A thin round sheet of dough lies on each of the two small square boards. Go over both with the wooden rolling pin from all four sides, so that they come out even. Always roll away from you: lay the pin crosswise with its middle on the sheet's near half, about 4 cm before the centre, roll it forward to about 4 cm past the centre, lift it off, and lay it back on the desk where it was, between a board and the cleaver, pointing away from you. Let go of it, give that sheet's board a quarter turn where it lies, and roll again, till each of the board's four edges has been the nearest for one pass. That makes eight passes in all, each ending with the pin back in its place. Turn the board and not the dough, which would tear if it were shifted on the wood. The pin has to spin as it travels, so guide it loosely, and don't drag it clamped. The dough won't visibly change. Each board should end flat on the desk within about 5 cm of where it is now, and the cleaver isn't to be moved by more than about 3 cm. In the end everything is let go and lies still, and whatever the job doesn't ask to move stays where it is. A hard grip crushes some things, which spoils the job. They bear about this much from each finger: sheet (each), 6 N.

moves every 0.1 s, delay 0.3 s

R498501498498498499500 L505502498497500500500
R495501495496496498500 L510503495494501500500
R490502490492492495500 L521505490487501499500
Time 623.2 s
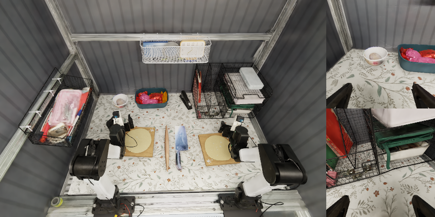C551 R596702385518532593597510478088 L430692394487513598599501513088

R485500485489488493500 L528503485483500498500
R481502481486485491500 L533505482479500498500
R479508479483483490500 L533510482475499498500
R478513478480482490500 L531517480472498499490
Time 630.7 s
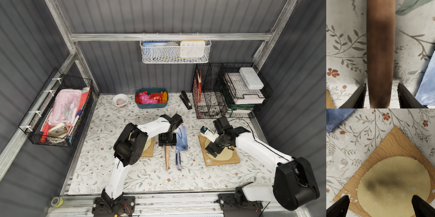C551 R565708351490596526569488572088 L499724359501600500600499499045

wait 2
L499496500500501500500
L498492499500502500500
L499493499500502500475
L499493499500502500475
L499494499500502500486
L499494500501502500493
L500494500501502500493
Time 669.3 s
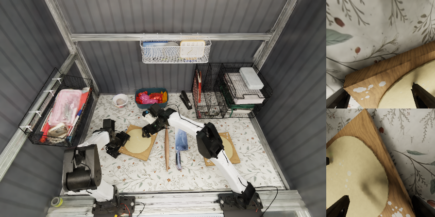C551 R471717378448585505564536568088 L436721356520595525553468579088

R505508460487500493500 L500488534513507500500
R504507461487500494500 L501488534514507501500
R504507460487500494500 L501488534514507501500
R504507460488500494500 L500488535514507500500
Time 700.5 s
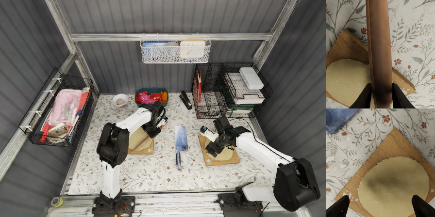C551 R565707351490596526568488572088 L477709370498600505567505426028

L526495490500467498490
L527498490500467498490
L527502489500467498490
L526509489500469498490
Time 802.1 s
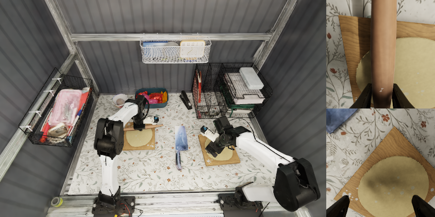C551 R565707351490596526569488572088 L459714387499600507513507401027

L523478489505468499490
L523478488505468499490
L524478488505467498490
L524478488505468498490
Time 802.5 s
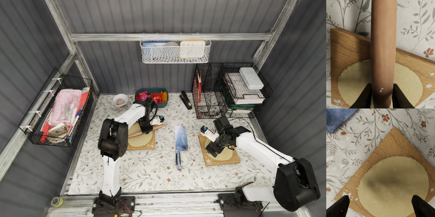C551 R565707351490596526569488572088 L468714381498600503538503407027

L524479488505467498490
L524479488504468498490
L525479488504468498490
L525479488504468498490
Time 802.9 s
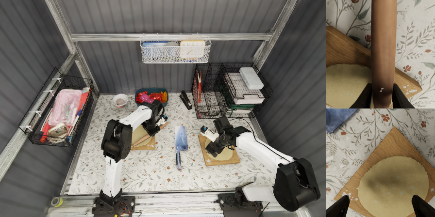C551 R565707351490596526569488572088 L476714375497600501562503422027

L526481488504468498490
L526483487503468498490
L527487487503468497490
L527492487503467497490
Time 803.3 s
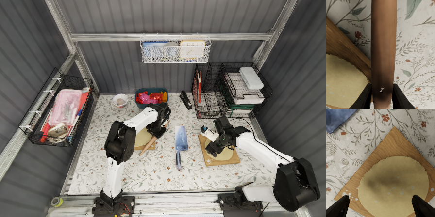C551 R565707351490596526569488572088 L483712369497600500582503443027

L525502487502469497490
L523509489502472498490
L518513491501477499490
L512516494501482500490
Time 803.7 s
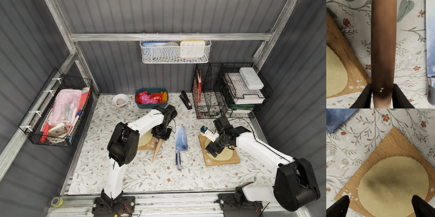C551 R565707351490596526569488572088 L491711363498600499595501469027

L508517497501487500490
L505516498502491500490
L505513500502493500490
L506510500502495500490
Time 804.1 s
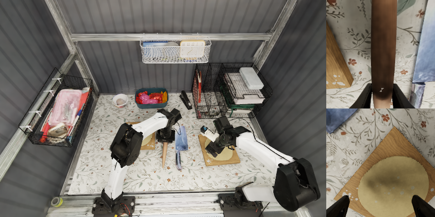C551 R565707351490596526569488572088 L497715359500600498599500489027

L506507501502497500490
L504508500
L502509500
L501510499
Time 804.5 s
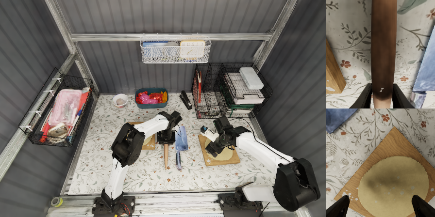C551 R565707351490596526569488572088 L498719359501600498600499497027

L501508500
L501505500
L501503500
hold
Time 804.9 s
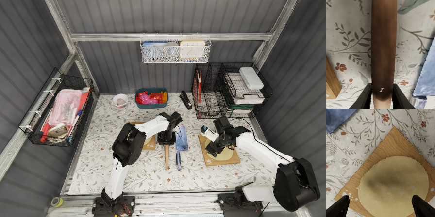C551 R565707351490596526569488572088 L498721359501600498600499498027

hold
hold
hold
hold
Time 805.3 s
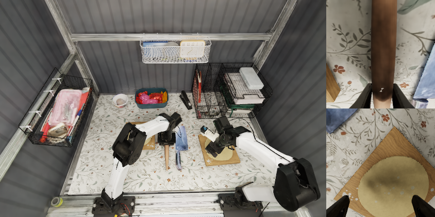C551 R565707351490596526569488572088 L498722359501600498600499498027

L500501500501500501518
L500501500501500500518
L500500500501500500514
L499498502
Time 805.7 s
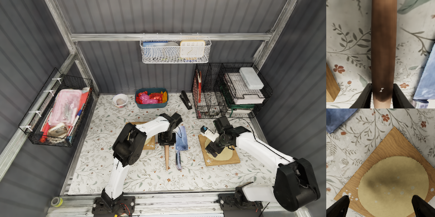C551 R565707351490596526569488572088 L498722359500600499600500498029

L500496503
L499496502
L499490502
R500501500 L499485502
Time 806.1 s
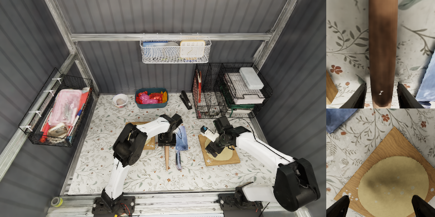C551 R565707351490596526569488572088 L498723358500600499600500497044

R498502500 L498471502
R496503501499501500500 L497457503502501500500
R486504502498506501500 L486451501504505500500
R474504504496510501500 L474450497505509500500
R471502506496511501500 L469458494505511501500
R466498510496515501492 L459472493505513503508
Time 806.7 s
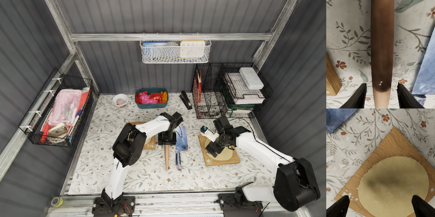C551 R565707351490596526569488571088 L499718358500600499600500497044

R464496510496519501492 L455485492505516504508
R461498508495520501495 L453491491505518504505
R460499507494522500485 L455491495507519503515
R461500505493523500485 L457491499509520502515
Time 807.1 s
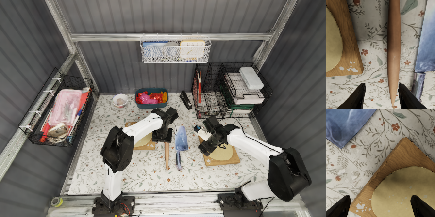C551 R555708352492597522574491566082 L490707357500600504599500489049

R463500505493523499492 L460492500509520501508
R463500504493523499485 L459493501509521502515
R463500503492523499486 L459494501510521502515
R464501503492522499493 L460494501510521502508
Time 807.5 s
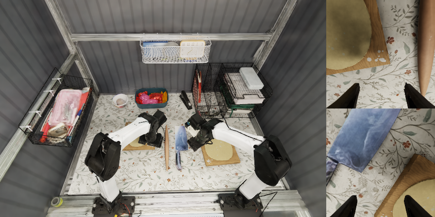C551 R540708355494598518584495554066 L474706352497600506597505474066

R464502502492522498492 L460494500510521502508
R463504500491522498492 L460495501510522502508
R464505498491521498500 L461496501509522502500
R467507497491519498500 L464497501509521502500
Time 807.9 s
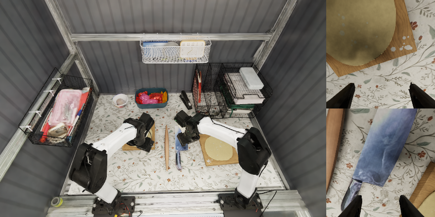C551 R526708358496599514593499537050 L460706350497599513591508460082

R472508495491517498500 L471498502508520501500
R477508495491515498500 L478498502507518500500
R482508494492513498500 L483498503507516500500
R486507493492511498500 L488498503506515499500
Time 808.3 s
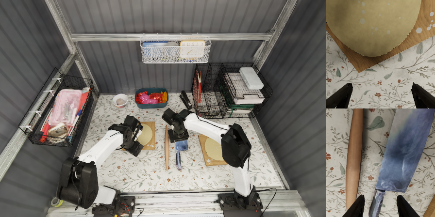C551 R513708360498600510598501519044 L446706349496598519584513448087

R490507493493508498500 L493498503505512499500
R492506493494506498500 L495497504505510498500
R493507494495505498500 L496497504505509498500
R492507494495505498500 L495497503505508498500
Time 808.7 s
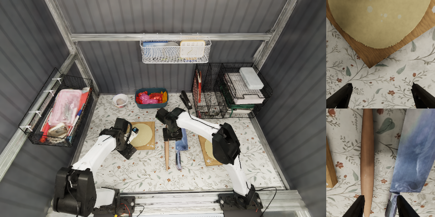C551 R507709361498600505600502508044 L439707348497597522577517439087

R491507495495505498500 L495497504505508498500
R491508495495504498500 L496497504505507498500
R493508494495503497500 L497497504504507498500
R497507493496502497500 L500496504504505497500
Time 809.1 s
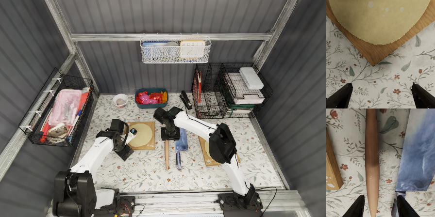C551 R504710361498600503600502502044 L436707347498597524574518435087

R499506493496502497500 L502496504504505497500
R500506493497501498500 L504496504504504497500
R500506494497501498500 L504497504504503497500
R500506495497500498500 L504497504503502497500
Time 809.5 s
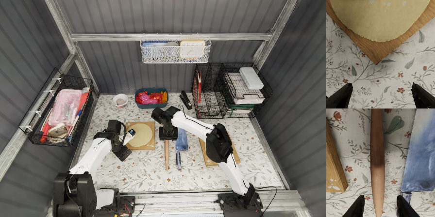C551 R502710361498600502600502500044 L434707347498597525572518433087

R500506495497500498500 L504497504503502497500
R500504497 L503496504503502498500
R500501498 L502497503502501499500
L501499502
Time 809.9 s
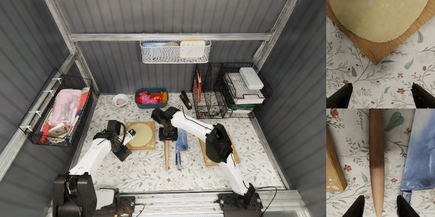C551 R502711360499600501600501499044 L434707347500597525571518432087

hold
hold
hold
hold
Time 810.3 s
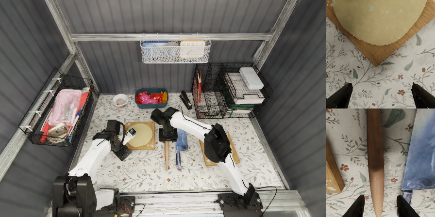C551 R502712360500600499600500499044 L435706348501596528570519431087

R499502500
R499505500
R499508500
R498511500
R499513500
R500515499
R500517499
R500518498
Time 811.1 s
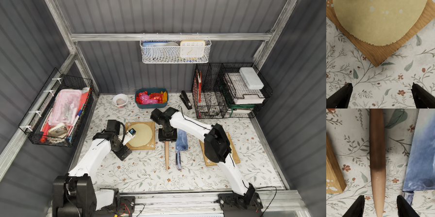C551 R501712360500600499600500499044 L435706348501596528570519431087

R500519498
R500518498
R500518499
R500518499
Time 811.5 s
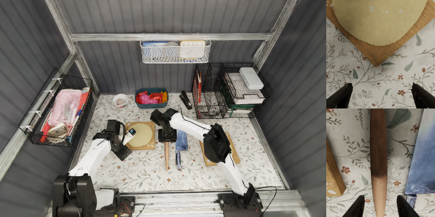C551 R501714360499600500600501499044 L435706348501596528570519431087

R500519499
R500520498
R500519498
R501517498
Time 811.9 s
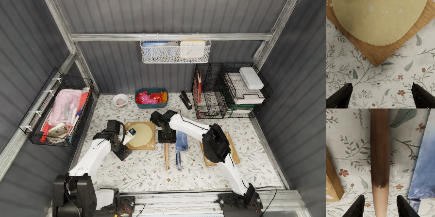C551 R500717360499600500600501499044 L435707348501596527570519431087

R501515498
R502513499
R502514499
R503514498
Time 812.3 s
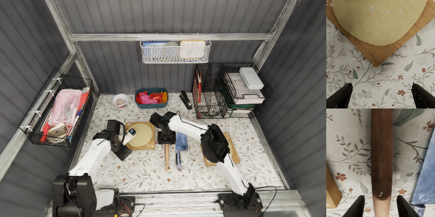C551 R500720359499600500600501499044 L435707348501596527570519431087

R503515498
R503515498
R503514498
R503514498
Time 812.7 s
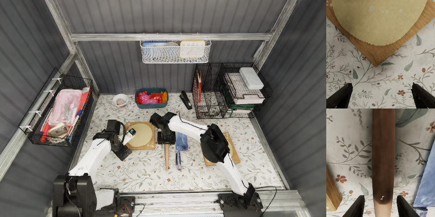C551 R499721360499600500600501499044 L435707348501596527570519431087

R504514498
R503514498
R503514498
R503514498
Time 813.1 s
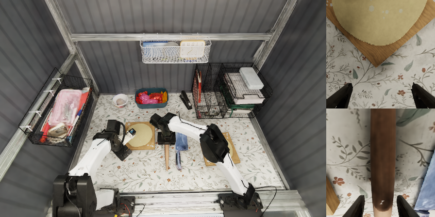C551 R499722360499600500600501499044 L435707348501596527570519431087

R503515498
R504515498
R504515498
R503514498
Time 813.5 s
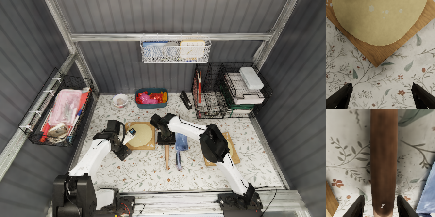C551 R499723360499600500600501499044 L435707348501596527570519431087

R503514498
R503514498
R504514498
R500500500500500500500
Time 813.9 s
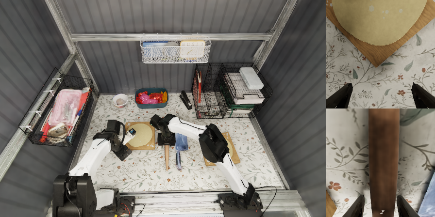C551 R499724360499600500600501499044 L435707348501596527570519431087

hold
R500499500
hold
R502497499
R503495497499499498500
R503495497499499498475
R502495498500499499475
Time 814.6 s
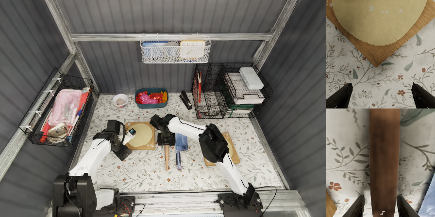C551 R499724360499600500600501499044 L435707348501596527570519431087

R502498499500499499487
R502500499500500499492
R503500500500500499492
R502500500500500500492
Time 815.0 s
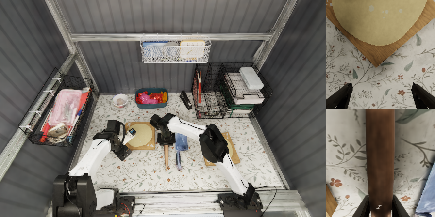C551 R499723359500600499600500499027 L435707348501596527570519431087

R502493500
R502487500
R507473499501496499490
R512459500502493500490
R524457498503485500490
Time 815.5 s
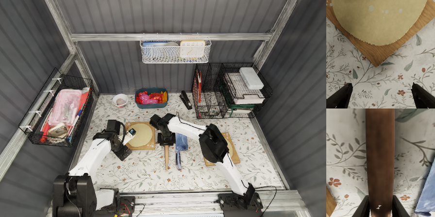C551 R500723359500600499600500499027 L435707348501596527570519431087

R535456497504479500490
R530464498505482500490
R536477500505480499490
R540489501505477498490
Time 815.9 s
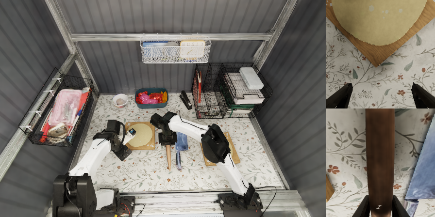C551 R503717356502600497600498507027 L435707348501596527570519431087

R547495498505472497490
R546491502506470499490
R543488505508469502490
R541488505509468502490
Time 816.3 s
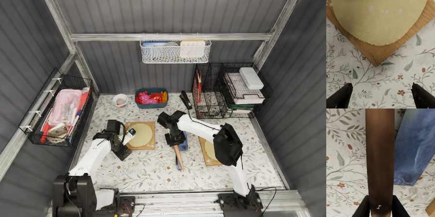C551 R514712353505600498596496527027 L435707348501596527570519431087

R542490504508468501490
R541492503508467501490
R542493503508467500490
R543494502508467500490
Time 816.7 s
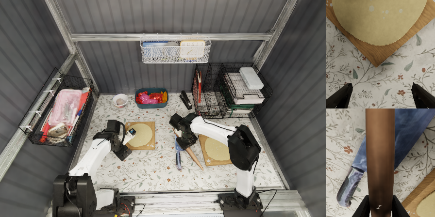C551 R529711351506600501585495552027 L435707348501596527570519431087

R542493502508467500490
R542494502508467500490
R542495501507466499490
R542496501507466499490
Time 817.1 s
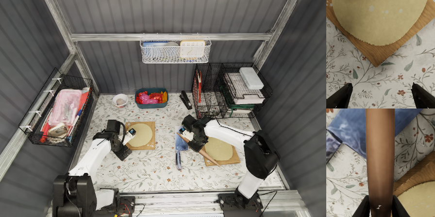C551 R544710349505600505567493574027 L435707348501596527570519431087

R542498500507466498490
R541499499507466498490
R527499500505473499490
R522502501505476499490
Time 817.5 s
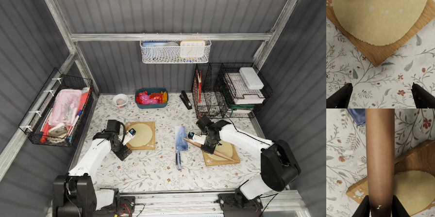C551 R558709347504599510543490590027 L435707348501596527570519431087

R519506501504478500490
R521509498504481500490
R517506499504483501490
R510505501504485502490
